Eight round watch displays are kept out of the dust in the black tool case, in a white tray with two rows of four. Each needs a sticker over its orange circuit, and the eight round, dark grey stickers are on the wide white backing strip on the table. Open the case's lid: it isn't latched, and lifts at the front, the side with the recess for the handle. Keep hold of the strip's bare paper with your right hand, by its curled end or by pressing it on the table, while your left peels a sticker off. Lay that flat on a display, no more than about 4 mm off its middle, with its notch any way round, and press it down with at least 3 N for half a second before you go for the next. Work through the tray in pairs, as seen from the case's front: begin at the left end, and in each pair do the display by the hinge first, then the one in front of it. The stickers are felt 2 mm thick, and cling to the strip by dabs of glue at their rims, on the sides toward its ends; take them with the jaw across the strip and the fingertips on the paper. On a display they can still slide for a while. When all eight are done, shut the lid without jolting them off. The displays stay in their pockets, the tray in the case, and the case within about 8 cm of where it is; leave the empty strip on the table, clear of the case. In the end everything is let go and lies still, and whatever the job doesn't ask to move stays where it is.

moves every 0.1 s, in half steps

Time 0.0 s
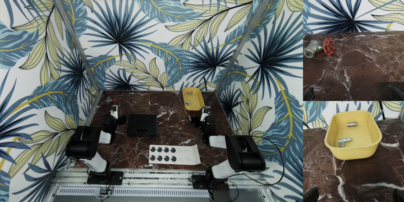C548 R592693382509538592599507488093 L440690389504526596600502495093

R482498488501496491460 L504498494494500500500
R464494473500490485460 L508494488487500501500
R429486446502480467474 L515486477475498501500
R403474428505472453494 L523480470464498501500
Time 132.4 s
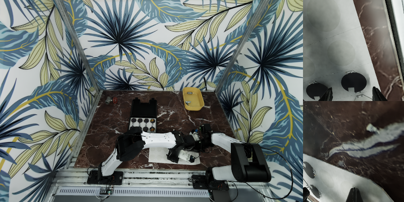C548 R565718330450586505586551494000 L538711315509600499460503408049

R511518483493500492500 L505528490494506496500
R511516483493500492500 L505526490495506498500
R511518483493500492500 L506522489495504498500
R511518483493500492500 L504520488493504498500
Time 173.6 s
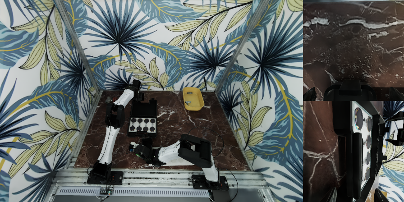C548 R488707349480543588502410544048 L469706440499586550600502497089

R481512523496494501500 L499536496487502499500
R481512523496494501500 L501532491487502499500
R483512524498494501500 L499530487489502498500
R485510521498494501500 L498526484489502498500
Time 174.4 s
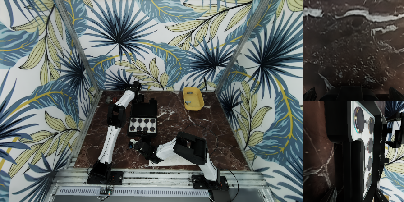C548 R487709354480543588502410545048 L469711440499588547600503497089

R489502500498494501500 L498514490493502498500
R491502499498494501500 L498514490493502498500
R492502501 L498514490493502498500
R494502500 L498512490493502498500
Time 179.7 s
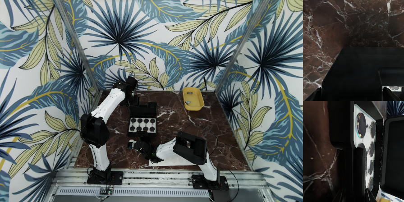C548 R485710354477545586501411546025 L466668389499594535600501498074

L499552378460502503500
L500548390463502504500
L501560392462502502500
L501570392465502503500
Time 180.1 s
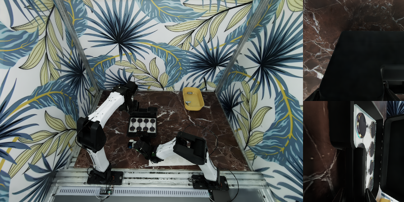C548 R485710354477545586501411546025 L466671381499596529600501498075

L500564408468502502500
L502570418471502503500
L503570432478502500500
L504556451487502501500
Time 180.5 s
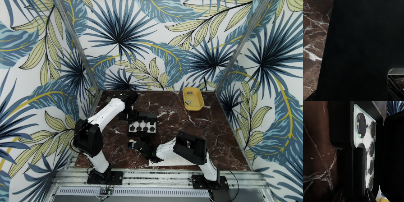C548 R485710354477545586501411546025 L466681367499599514600502498075

L504556462494502500500
L505554470
L505540479
L505540485506502498500
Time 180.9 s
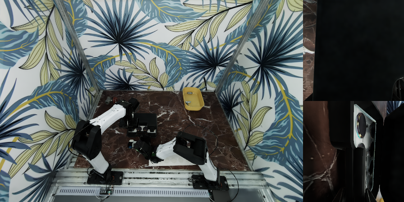C548 R485710354477545586501411546025 L466692359498600508600502497074

L505536490506502498500
L505538490507502497500
L505520496507502497500
L504514500510502498500
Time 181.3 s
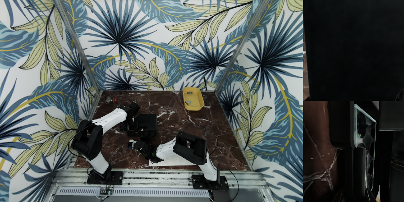C548 R485710354477545586501411546025 L465700356498600506600502497074

L505510502510502498500
L504512500508502499500
L505508502508502499500
L505506502507502497500
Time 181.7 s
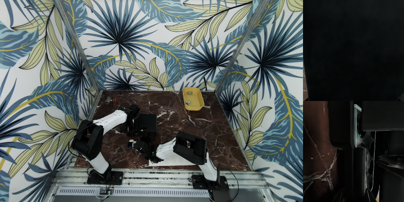C548 R485710354477545586501411546025 L465702355498600507600502497074

L505506502507502497500
L504510500506502498500
L504516500
L504522499
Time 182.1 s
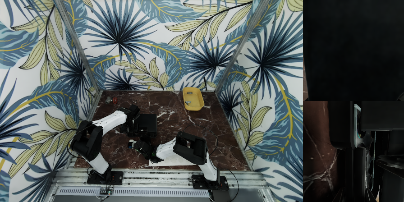C548 R485710354477545586501411546025 L465702355498600509600502497074

L503522497
L503522497
L503522497
L503522497
L503522497
L503522497
L503522497
L503522497
L503522497
L503522497
L503522497
L503522497
L503522497
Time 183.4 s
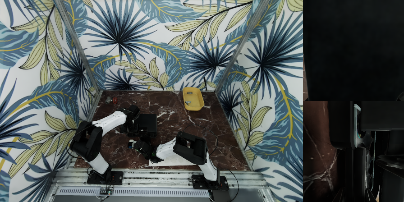C548 R485710354477545586501411546025 L465703355498600510600502497074

R502500499500500500523 L503524497
R502500499500500500523 L503526497
R500494500503500501515 L502528495
R496492501 L501532491496504501500
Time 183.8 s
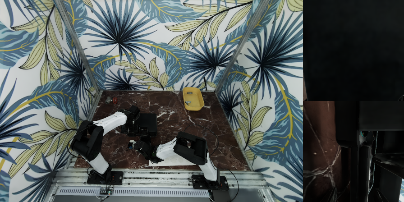C548 R486710354478546586498411546047 L466704356499599511600501498074

R496492495 L502516493
R497490488500500506500 L500514494
R500486478500500506500 L500514494
R502484471498500507500 L500516494
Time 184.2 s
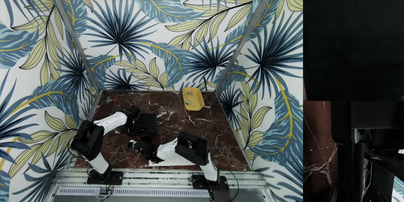C548 R486708353478545587498411545047 L466705356499599511600502498074

R503484458498500507500 L499518492
R501486448497498508500 L499518492
R505484431496498506500 L498518490
R506482416494496507500 L498518490
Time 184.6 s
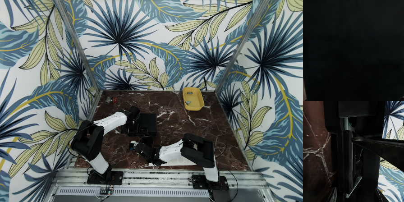C548 R490702348481542589500409543047 L466705356499599511600501498074

R501484414492494507500 L498518490
R499490416490494506500 L498518490
R496506441489494504500 L498518490
R495520461490494502500 L498518490
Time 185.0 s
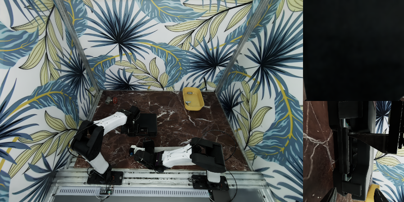C548 R491696340481541589501409542047 L466705356499599511600501498074

R490528474491494504500 L498518490
R487528477491492504500 L498518490
R482526477490492506500 L498518490
R482526475489490504500 L498518490
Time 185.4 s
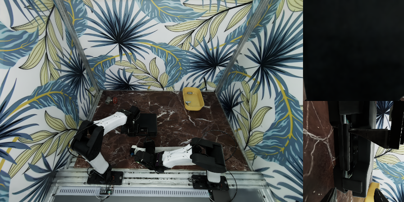C548 R493697339482541590501409542047 L466705356499599511600501498074

R480524478489490504500 L498518490
R485524482490492502500 L498518490
R489520489494494500500 L498518490
R494518496 L498518490
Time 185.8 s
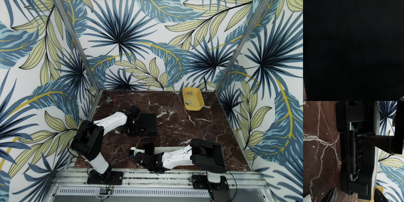C548 R491698337478543588502411545047 L466705356499599511600501498074

R497514497 L498518490
R497508499 L498518490
L498518490
L498518490
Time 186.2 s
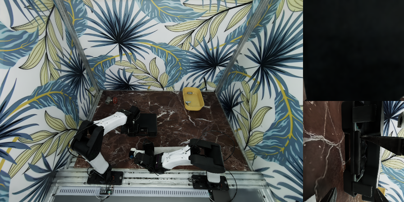C548 R491700336478545587501411546047 L466705356499599511600501498074

R499496503 L498518490
L498518490
L498518490
L498518490
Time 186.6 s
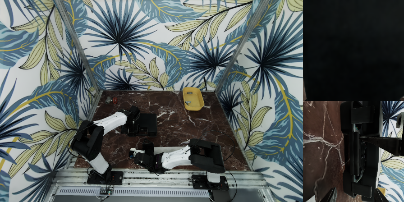C548 R490700336477544587502411546047 L466705356499599511600501498074

L498518490
L500508494496504501517
L500498496496504501517
L503498497496504500511
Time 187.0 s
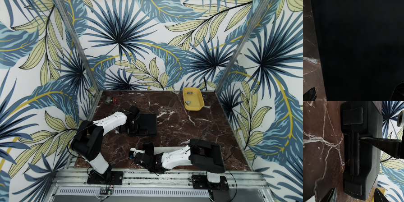C548 R490700336477544587501411546047 L465705356496599511600504498089

L512498497
L513488499
L513480501
L513466501
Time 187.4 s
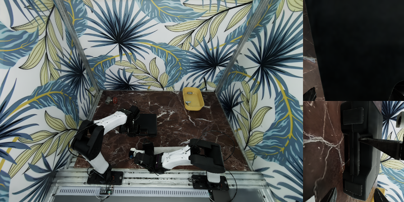C548 R490700336477544587501411546047 L465704355497600509600504497090

L513454506
L514430508504500494500
L511412506504500494500
L489388517505500496500
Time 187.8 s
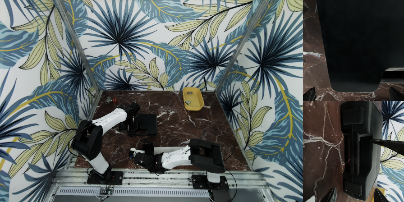C548 R490700336477544587501411546047 L466697357496600508600504496090

L467372526505500496500
L454390526505500496500
L449416518
L470450499
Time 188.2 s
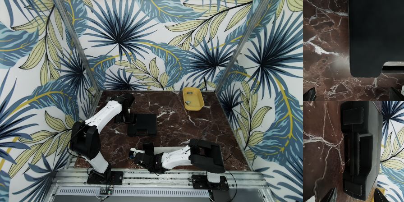C548 R490700336477544587501411546047 L459684362496600509600504497090

L488466496
L501472497504504494500
L506472504508500493500
L505472507508500493500
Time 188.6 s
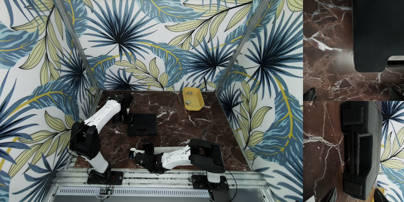C548 R490700336478544587501411546047 L458684360496600506600505495090

L506472509510498492500
L504476509509498494500
L502482506507498495500
L501490504
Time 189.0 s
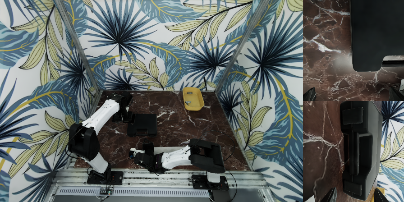C548 R490700337478544587501411546047 L458680361499600509600502496090

hold
hold
hold
hold
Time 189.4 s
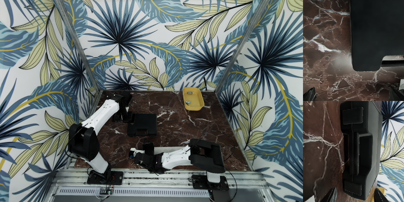C548 R490700337478544587501411546047 L458680361499600510600501496090

hold
hold
hold
hold
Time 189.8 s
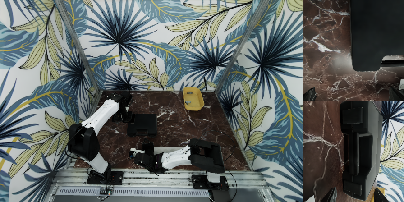C548 R490700337478544587501411546047 L458680361499600510600501496090

hold
hold
hold
hold
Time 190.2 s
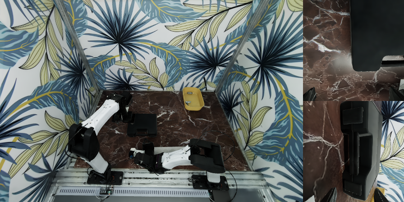C548 R490700337478544587501411546047 L458680361499600510600501496090

done
